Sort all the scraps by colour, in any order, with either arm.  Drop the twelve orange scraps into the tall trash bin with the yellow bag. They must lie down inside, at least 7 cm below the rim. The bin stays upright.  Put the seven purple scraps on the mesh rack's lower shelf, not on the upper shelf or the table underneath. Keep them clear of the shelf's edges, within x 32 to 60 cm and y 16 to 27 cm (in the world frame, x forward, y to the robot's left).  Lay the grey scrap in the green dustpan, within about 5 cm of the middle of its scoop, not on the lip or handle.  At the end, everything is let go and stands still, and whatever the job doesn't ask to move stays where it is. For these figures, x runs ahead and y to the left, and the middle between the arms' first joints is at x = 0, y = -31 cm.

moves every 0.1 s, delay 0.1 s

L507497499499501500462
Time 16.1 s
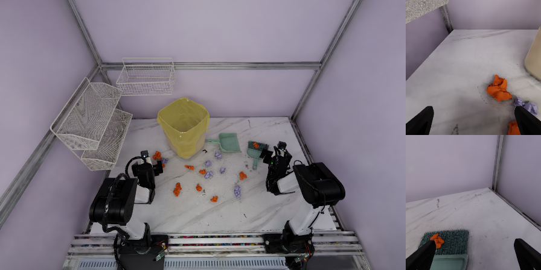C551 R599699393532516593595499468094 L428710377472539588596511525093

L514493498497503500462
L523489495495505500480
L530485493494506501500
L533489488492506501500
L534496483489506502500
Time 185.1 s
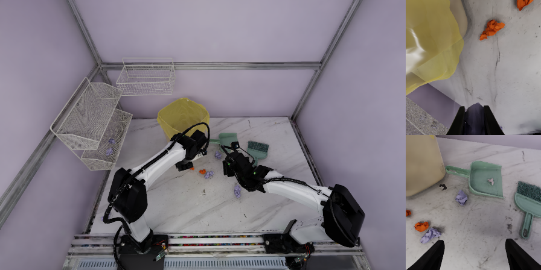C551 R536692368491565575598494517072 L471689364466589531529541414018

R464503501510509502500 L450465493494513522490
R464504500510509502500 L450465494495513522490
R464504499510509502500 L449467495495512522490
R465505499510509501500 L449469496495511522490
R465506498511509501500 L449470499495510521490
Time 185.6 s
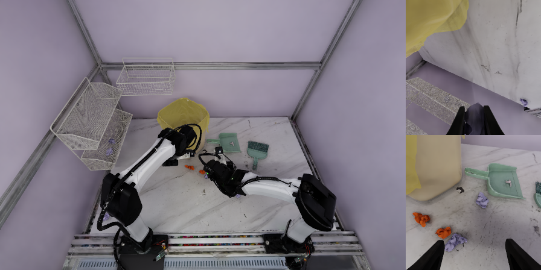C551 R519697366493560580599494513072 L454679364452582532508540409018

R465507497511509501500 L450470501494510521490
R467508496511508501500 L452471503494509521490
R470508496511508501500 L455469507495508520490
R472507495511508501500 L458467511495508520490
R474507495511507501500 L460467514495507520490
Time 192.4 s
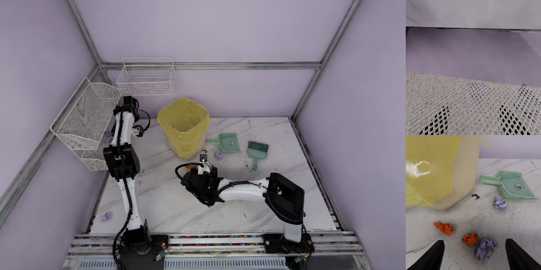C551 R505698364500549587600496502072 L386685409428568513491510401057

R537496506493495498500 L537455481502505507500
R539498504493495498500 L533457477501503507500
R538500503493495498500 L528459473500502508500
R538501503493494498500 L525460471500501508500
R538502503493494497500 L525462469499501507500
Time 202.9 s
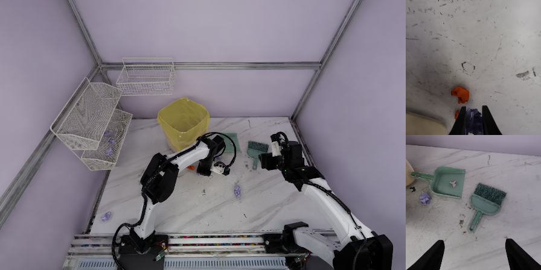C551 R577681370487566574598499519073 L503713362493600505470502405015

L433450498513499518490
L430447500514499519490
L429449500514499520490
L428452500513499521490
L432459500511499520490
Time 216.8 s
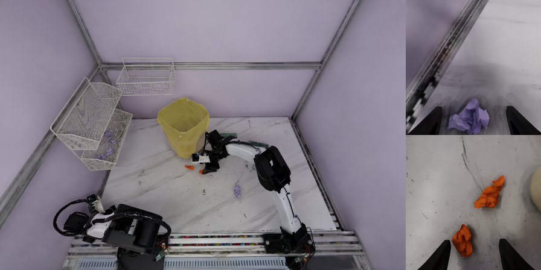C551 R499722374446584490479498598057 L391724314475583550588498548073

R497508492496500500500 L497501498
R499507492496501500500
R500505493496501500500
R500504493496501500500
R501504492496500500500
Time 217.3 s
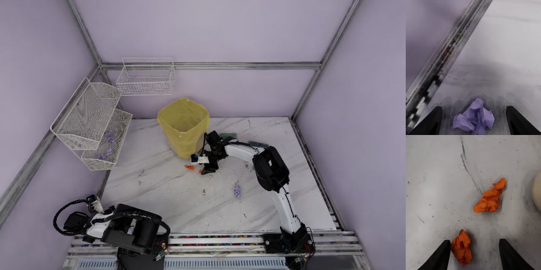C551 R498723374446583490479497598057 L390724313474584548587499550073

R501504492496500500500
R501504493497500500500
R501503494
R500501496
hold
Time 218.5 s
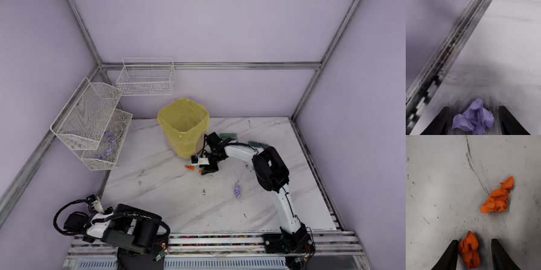C551 R499724372446583488479500598028 L390724313474584548587499549044

R501500501500500500489 L499500499500500501473
R501500501500500500495 L499500498500500501478
R502500501500500500495 L500500498500500500478
R504485501501503502495 L501489504496505505478
R506471501502505505490 L501479510491511509490
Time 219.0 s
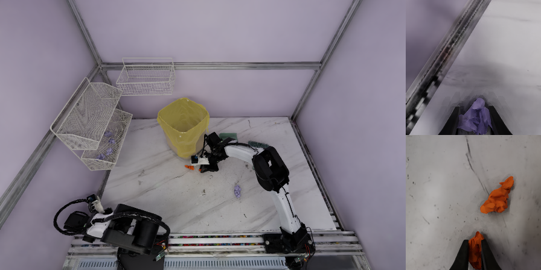C551 R499725371446583488479501598013 L390724313474584548587499549029

R508457501503508507490 L502469513487515513490
R508442505505509510490 L502466511485515514490
R506433512507511512490 L506469506483514514490
R505434515507512512490 L509472502481514513490
R503439515506512511490 L509472501480514514490
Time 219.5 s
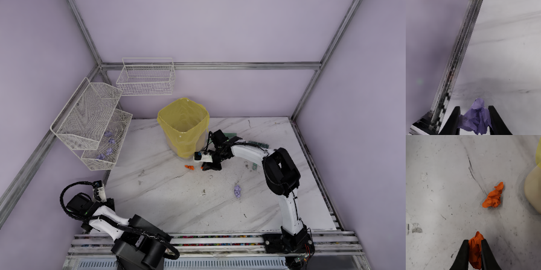C551 R501712370440579493487499599013 L391711321468584544594521529029

R502443514505512511490 L508472500480513514490
R501444515505513511490 L507471500481513515490
R500442516505513511490 L506471500481513516490
R500439517506514511490 L505470500481513517490
R500438518506514511490 L505469501481513518490
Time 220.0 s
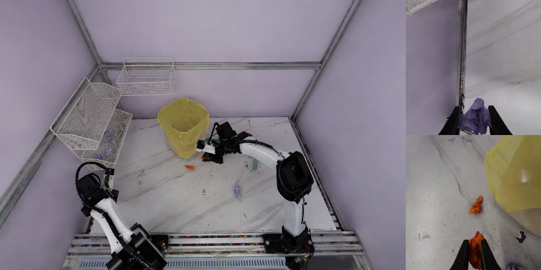C551 R502696374432573504501496600013 L395699327461585535591541501029

R501434519507514511490 L504470501481513518490
R502430521508514512490 L502472501481512519490
R503427521509514512490 L501474500480511519490
R504426520510515512490 L501474501480511519490
R505426519510515511490 L501474502480511520490
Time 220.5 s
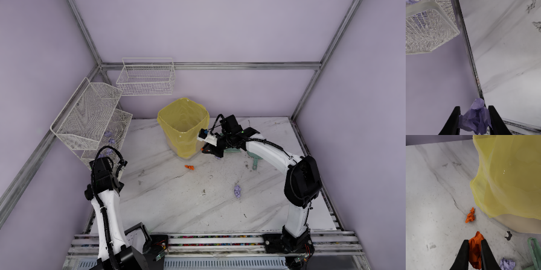C551 R501680376426566513515497599012 L399687332451582529578556472029

R506426519510515511490 L501474503480510520490
R505426520510516511490 L501476503480510521490
R506427520510516512490 L500477503480509521490
R504428522510516512490 L499478504480509522490
R502428523511516513490 L499478505480509522490
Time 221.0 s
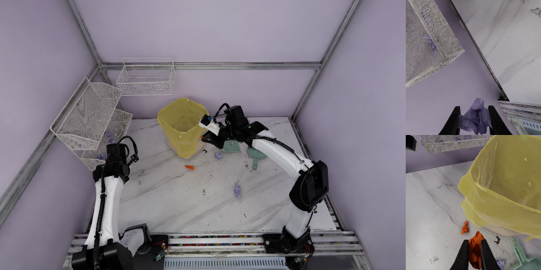C551 R501662380422558525529497596012 L403678339440577523557561446029

R498428527512516514490 L498477508481510523490
R494431530512517514490 L498477509481510523490
R489439537512517515490 L497477512482511524490
R482449542511517515490 L497476514482511524490
R477467545509516513490 L496477517482511525490
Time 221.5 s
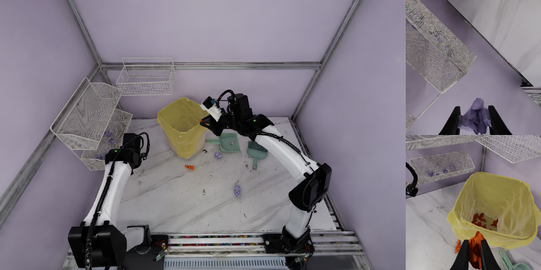C551 R499643388420544541544495590012 L406672347428567520533558425029

R475477547508516512490 L496476520482510525490
R478479544509515512490 L494478524481510525490
R482476540510514512490 L492478527480509526490
R485473536511513512490 L488482532479508525490
R485471535512512512490 L486484537479507525490
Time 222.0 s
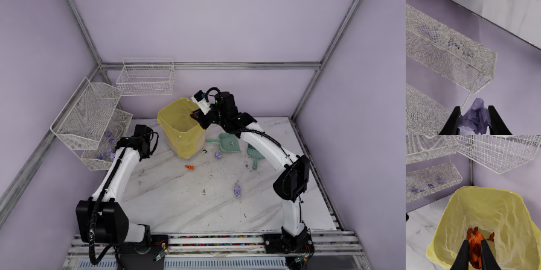C551 R488645401423538551555499584012 L406668358418554519508544410029

R490470527511510511490 L487487527485504519490
R493471522511509510490 L483491525486502516490
R496472519510508509490 L478495526485501514490
R495470519510508509490 L473498532484500514490
R494472519510508509490 L470506532484499510490
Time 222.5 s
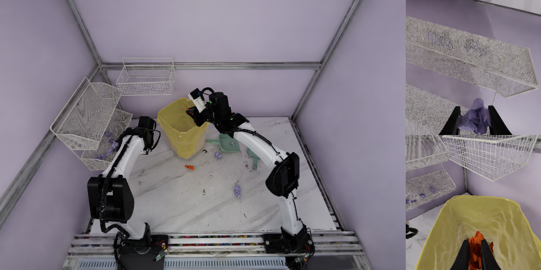C551 R484646408424533556560501580012 L402668372412545517495525403029

R493475519510508508490 L470510530484499506490
R493477519510507508490 L471510528486499504490
R495475517510507508490 L477508521488499502490
R498474515509507508490 L481512516489500496490
R500471512509506507490 L484514512490500492490
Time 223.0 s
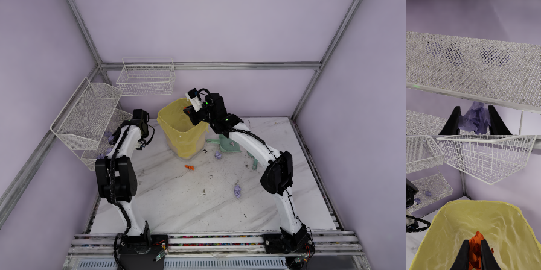C551 R480649411425531559562501578012 L393674385411544509495510401029

R500469511510506507490 L485515509490499490490
R500470510510506507490 L487517504490499491490
R500471509509505507490 L491518500489500489490
R500473509509505506490 L494518497490500488490
R501474509508505506490 L495515496491499487490
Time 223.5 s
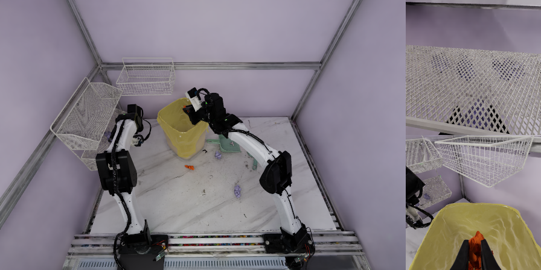C551 R480648412426529560563502577012 L388678390417556507496506400028

R501474509508505506490 L495514495492499487490
R501475507508504505490 L497516493491499485490
R501480504506503504490 L498518491491498483490
R501488503504502502490 L499517490492498484490
R500495501 L499514489493498489490
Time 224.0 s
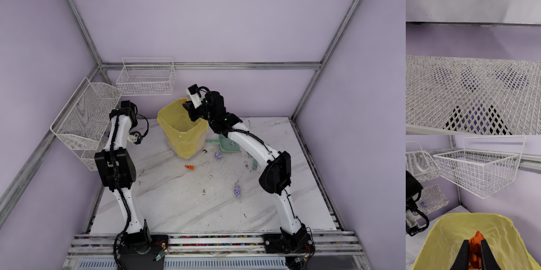C551 R480642415427522565566500575012 L387681392428570505497505400028

L500511488493498493490
L499508490494499497490
R500503500 L498506492495498499490
R500503500 L497506492495498500490
R500503500 L496505492495498500490
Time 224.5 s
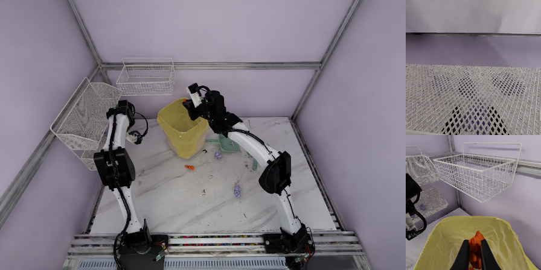C551 R480641415427520566567499574012 L388683391434575504497503400028

R500503500 L496504493496498500490
R500503500 L497502495
R500503500 L498500497
R500502499
hold
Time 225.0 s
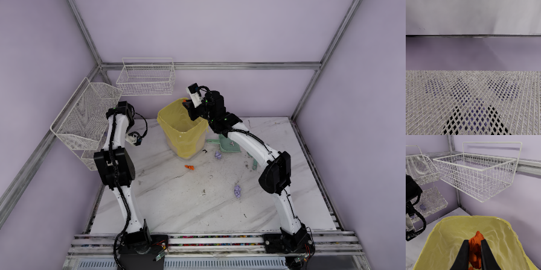C551 R480641415427520566567499574012 L387684390435576500499499400028

hold
hold
hold
hold
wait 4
R501501500500500500533 L500499500500501500540
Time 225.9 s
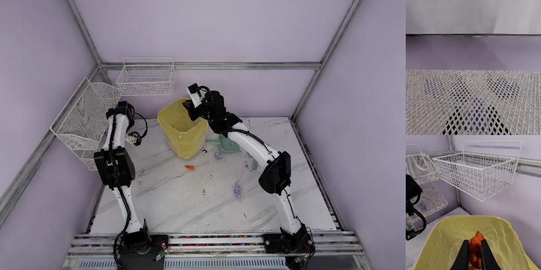C551 R480641415427521566567499574012 L387684390434575500499499400028

R501500499500500500533 L501499500500501500540
R501500499500500500524 L501500500500501500531
R502500499 L502500499
R514495494499501499500 L506493498501502504500
R525489489498503498500 L511486497502502509500
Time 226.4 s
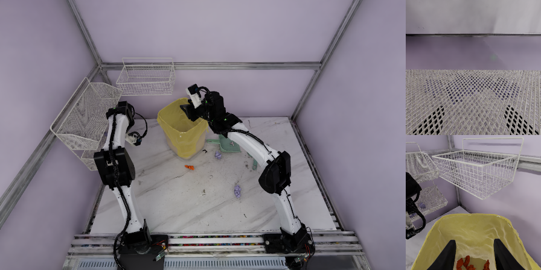C551 R480643415428522565567499574044 L387684389434575500499499400068

R537479483497505498500 L516476494504503513500
R545463479499507499500 L524463494507504516500
R552460479500508500500 L527452492511503516500
R554468481500509500500 L527450490513502516500
R552484482497509498500 L526454486513500513500
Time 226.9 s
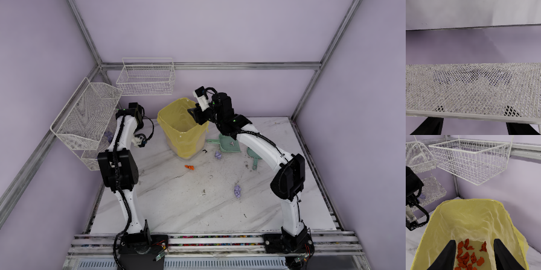C551 R491642408431530566570500572044 L395678388424565505494500400068

R549497483495510497500 L527458482513499510500
R548505484494510497500 L528461479513499505500
R548509483494510498500 L530464474513499501500
R547507484495510499500 L529466472513500498500
R545506484496510499500 L530469471514500494500
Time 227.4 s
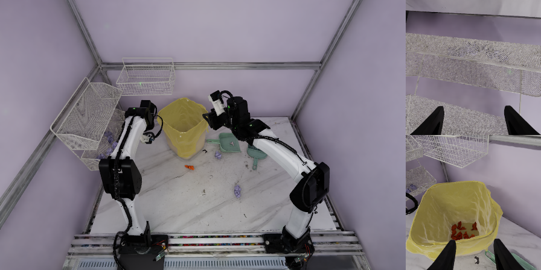C551 R508645401440539570576501565044 L407664385419556516491515402068

R544506484496510499500 L531472470515501491500
R543508484496510499500 L533477471516501486500
R544510484496510499500 L536482471517502482500
R544510484496510499500 L539485473518502479500
R544511483496510499500 L541488474518503478500
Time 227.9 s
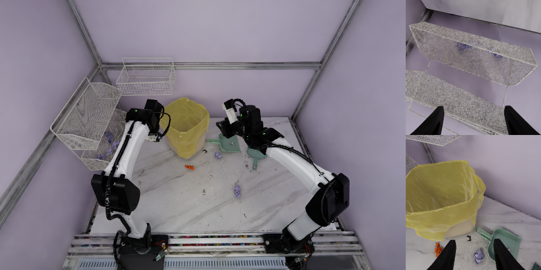C551 R524652395449546572582502557044 L419653376425560530491535407068

R543511483496510499500 L543491477518502477500
R543512483496510499500 L543494479519500476500
R542513483496510499500 L544498483518498475500
R542515483496510498500 L545502484518496474500
R541516482496510498500 L546506486516494473500
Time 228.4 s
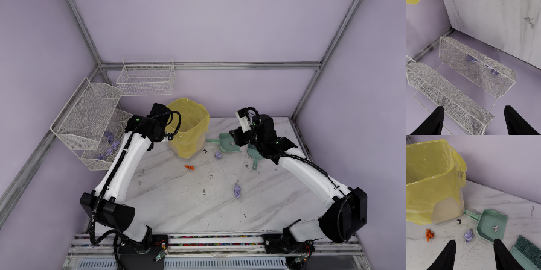C551 R539659388458552574588502548044 L435648369441566547499557418068

R541517482496510498500 L547509487515493472500
R540518482495511498500 L546512488512491472500
R540518482495511498500 L545515488510489473500
R539519482495511498500 L544518489507488473500
R540520482495510498500 L543522490504487475500
